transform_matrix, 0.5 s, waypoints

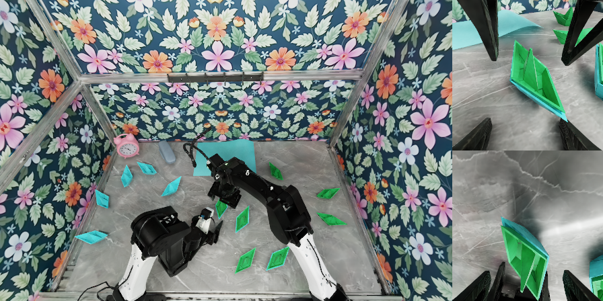R 357 27 60, -2 19 -98, -39 -91 -16, 75. L 305 65 13, 83 -44 -35, -47 -88 -1, 73. Camera -85 -24 910, 65 4 -76, 2 -100 -3
right matrix: 0.923 -0.385 -0.020 0.357 -0.375 -0.908 0.187 0.027 -0.090 -0.165 -0.982 0.060; gripper: 0.075
left matrix: 0.309 -0.471 0.826 0.305 -0.170 -0.882 -0.439 0.065 0.936 -0.005 -0.353 0.013; gripper: 0.073

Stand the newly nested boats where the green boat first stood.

right matrix: 0.984 -0.167 0.067 0.356 -0.169 -0.985 0.028 0.031 0.061 -0.039 -0.997 0.062
left matrix: 0.264 -0.409 0.873 0.275 -0.120 -0.912 -0.391 0.107 0.957 -0.001 -0.290 0.065; gripper: 0.074
